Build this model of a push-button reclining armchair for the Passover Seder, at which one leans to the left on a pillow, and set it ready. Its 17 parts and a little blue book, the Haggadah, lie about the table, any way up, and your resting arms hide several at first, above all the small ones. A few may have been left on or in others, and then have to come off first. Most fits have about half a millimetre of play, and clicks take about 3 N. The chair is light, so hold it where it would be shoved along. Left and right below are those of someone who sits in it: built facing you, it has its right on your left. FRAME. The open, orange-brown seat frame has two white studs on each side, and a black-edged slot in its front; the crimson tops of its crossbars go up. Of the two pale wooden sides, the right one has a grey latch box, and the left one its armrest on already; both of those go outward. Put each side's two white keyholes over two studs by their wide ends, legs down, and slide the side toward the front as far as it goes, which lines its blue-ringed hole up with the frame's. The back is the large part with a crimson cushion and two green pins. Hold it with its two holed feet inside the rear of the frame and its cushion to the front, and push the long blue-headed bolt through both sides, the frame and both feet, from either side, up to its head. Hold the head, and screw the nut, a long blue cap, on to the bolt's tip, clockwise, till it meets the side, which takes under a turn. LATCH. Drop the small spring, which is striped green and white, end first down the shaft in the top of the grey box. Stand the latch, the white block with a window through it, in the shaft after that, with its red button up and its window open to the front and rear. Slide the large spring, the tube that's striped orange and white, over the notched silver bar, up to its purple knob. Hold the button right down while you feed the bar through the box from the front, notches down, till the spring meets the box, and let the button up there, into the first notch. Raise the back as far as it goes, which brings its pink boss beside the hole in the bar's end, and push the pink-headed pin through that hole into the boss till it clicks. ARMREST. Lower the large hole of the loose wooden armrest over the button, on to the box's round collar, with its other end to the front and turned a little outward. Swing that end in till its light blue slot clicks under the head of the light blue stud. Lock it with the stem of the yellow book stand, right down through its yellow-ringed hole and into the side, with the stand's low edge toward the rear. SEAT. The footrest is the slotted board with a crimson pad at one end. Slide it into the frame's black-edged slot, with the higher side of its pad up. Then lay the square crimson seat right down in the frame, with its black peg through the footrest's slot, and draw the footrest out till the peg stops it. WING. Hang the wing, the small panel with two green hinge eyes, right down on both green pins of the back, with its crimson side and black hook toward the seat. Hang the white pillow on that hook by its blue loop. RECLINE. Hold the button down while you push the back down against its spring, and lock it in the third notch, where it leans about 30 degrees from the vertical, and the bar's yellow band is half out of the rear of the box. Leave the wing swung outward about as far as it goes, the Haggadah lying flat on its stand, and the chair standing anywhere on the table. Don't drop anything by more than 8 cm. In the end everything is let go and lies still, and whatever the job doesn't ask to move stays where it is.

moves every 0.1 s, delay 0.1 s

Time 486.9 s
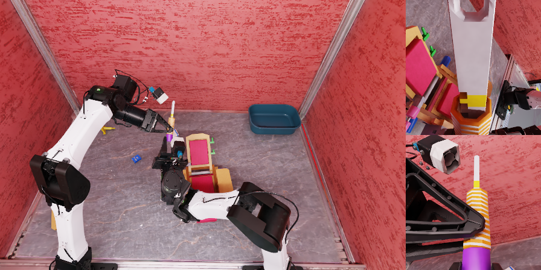C551 R476653370491484598593533514019 L477648373589546493534426442028

hold
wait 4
R503500495498498500490 L493501501
R505501490496496500490 L486502501
R509503485493495498490 L481503500
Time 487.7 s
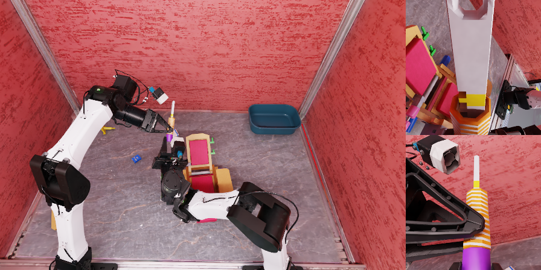C551 R476653370491484598593533514019 L477648373588546493534426443028

R513503481491493498490 L477504500
R513502476490492498490 L478505498
R513505474488492497490 L480507495
R512513470487493495490 L483509492498499503500
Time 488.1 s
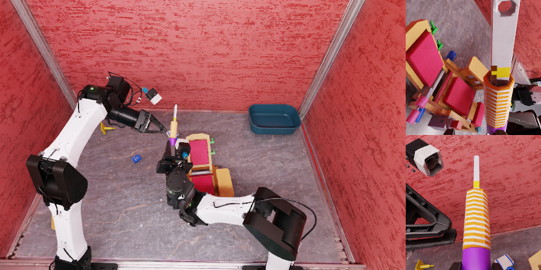C551 R479653365486492599593534516019 L471649373588547493535426443028

R511518467486493493490 L485507490497498505500
R511523464485494492490 L489505487495497508500
R513525463484495491490 L491508485494496510500
R514526461484496491490 L494513485491495513472
